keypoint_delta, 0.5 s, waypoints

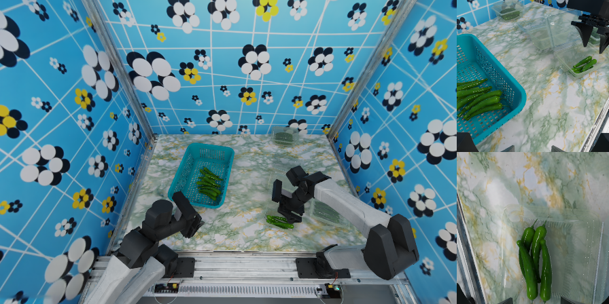R 262 792 302, -35 94 -7, 26 16 95, 58. L -119 700 255, 66 51 55, 64 0 -77, 44. Camera 875, -1 77 64, 100 1 0

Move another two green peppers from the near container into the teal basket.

R500561499504501500501501491 L500500500497500503503500496
